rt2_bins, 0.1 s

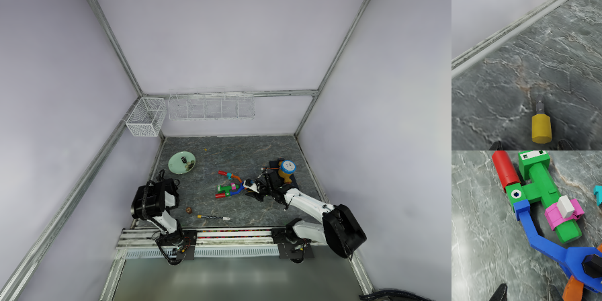R 214 -89 80, 19 73 -65, 97 -25 0, 28. L 300 448 13, 62 60 -51, 69 -73 -1, 37. Camera -108 38 889, 62 0 -78, -2 -100 -1

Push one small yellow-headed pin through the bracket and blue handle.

0 128 128 128 128 128 128 175 128 128 128 128 128 128 154
